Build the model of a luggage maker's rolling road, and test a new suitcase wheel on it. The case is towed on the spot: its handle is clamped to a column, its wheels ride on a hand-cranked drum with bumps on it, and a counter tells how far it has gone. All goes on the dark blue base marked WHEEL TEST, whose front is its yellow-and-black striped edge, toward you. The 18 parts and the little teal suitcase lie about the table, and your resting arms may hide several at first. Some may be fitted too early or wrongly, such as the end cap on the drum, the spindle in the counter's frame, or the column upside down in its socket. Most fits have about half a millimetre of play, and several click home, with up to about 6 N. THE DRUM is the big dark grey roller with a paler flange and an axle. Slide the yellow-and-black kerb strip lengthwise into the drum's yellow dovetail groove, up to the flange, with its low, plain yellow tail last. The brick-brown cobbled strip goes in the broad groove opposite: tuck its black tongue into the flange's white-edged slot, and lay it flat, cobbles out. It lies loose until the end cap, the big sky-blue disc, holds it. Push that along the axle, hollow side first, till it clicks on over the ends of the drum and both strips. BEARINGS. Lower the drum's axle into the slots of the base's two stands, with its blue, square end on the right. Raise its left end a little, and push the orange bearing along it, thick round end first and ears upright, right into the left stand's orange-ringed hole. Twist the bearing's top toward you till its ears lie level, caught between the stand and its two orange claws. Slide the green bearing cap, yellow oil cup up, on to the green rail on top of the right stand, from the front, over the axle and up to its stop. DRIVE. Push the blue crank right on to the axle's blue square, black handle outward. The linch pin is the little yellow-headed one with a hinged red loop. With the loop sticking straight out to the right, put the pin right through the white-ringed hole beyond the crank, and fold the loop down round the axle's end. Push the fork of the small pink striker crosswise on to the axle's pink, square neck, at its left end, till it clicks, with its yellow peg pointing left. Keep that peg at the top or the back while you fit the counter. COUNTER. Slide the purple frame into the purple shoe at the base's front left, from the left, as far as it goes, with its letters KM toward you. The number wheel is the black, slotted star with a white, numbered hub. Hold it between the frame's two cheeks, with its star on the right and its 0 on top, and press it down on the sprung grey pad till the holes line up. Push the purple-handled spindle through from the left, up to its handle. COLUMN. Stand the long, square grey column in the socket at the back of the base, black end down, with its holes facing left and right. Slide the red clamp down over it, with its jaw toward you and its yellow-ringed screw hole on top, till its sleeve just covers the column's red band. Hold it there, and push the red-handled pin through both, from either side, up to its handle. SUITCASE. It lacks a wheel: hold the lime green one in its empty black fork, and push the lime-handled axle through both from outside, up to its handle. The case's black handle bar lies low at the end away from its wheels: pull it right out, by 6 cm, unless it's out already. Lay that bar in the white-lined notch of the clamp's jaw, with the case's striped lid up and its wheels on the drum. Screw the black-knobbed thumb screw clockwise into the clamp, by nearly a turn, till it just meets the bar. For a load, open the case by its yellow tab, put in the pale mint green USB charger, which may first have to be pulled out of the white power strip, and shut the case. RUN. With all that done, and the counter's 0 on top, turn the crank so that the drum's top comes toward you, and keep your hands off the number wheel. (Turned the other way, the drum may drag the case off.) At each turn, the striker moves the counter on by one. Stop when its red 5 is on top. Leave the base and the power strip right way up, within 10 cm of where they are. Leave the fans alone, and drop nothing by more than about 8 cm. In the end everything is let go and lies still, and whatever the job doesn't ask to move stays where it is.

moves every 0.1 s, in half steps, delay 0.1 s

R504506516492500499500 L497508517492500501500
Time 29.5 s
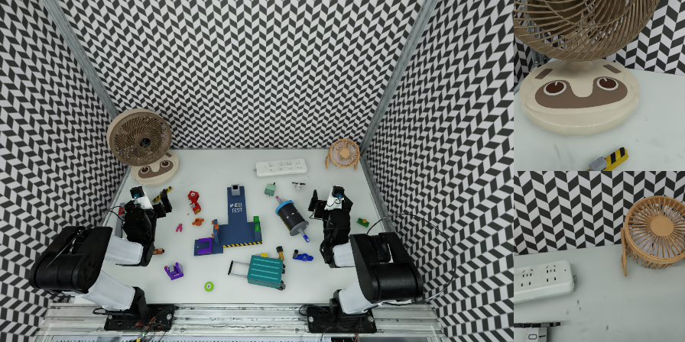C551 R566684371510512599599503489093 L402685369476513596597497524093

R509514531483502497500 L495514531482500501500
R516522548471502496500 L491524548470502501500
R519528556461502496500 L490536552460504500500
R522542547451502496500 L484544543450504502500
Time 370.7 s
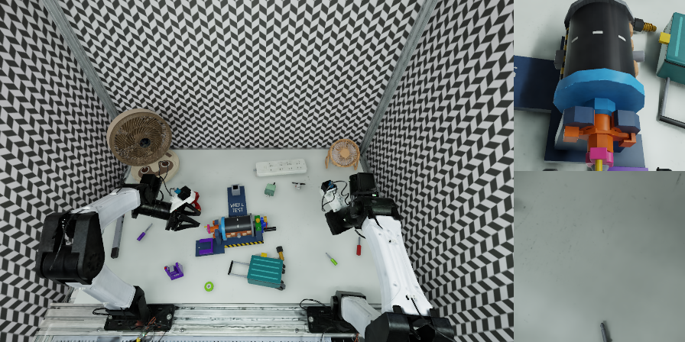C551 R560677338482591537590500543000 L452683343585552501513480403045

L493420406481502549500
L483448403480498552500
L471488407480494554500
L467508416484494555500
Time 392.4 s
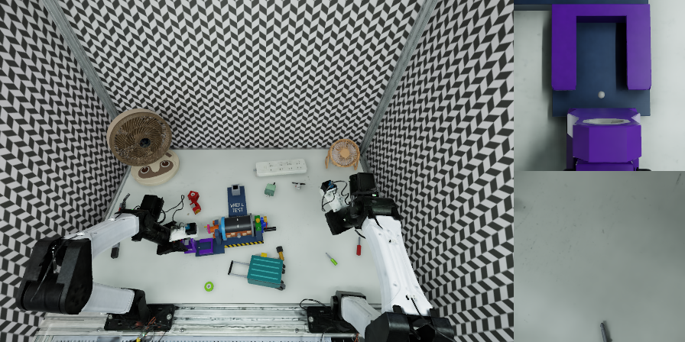C551 R560677338482591537590500543000 L437710330549587506514499401027

L504502499
L504502497
L503502495
L503502495
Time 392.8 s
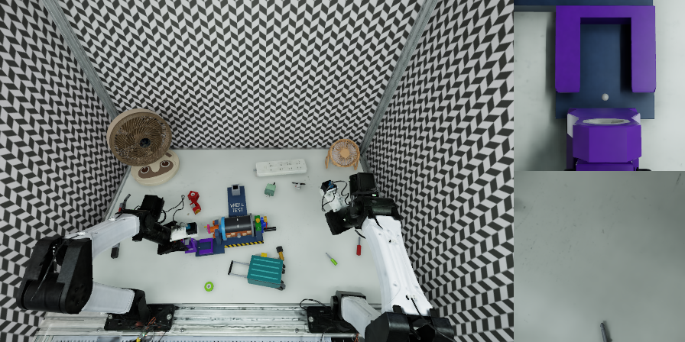C551 R560677338482591537590500543000 L437710330549587507514500401027

hold
L502496500
L502496502
L502496502
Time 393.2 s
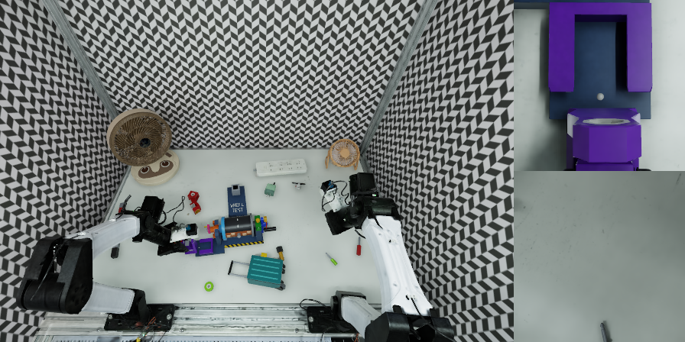C551 R560677338482591537590500543000 L438711330549587507514499401028

L502496502
L502496502
L502496500
L502496500
L502496500
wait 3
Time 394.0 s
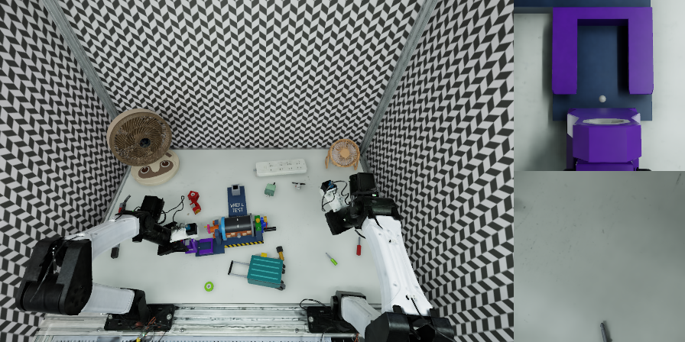C551 R560677338482591537590500543000 L438710330549587507514500401028

hold
L500502500
L502506502
L504506501
L504508501
L506510501
L507510503
L504508501
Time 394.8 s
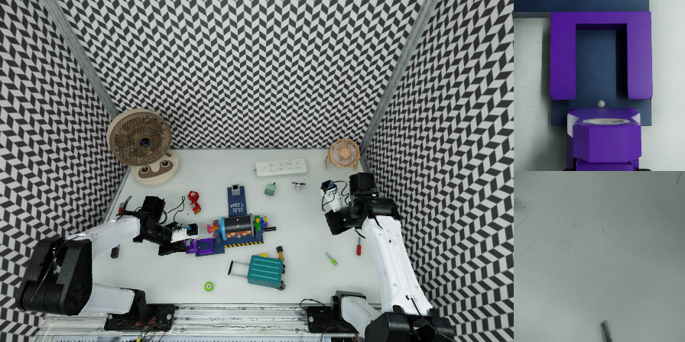C551 R560677338482591537590500543000 L439711330550586507514501401028

L501508504
L498508502
L500508502
L500508500
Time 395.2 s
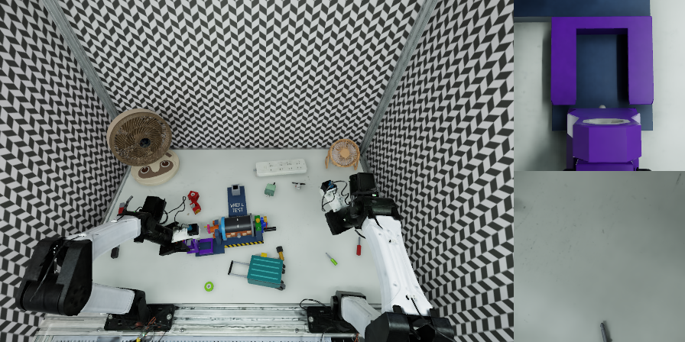C551 R560677338482591537590500543000 L439711330550586508514501401028

L500506500
L498504500
hold
hold
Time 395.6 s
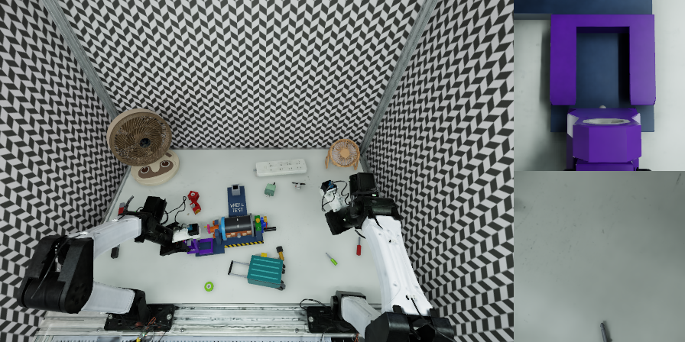C551 R560677338482591537590500543000 L439712330550586507514500401028

hold
L500500500
L502500502
L504500501
L506502501
L509500503
L510500502
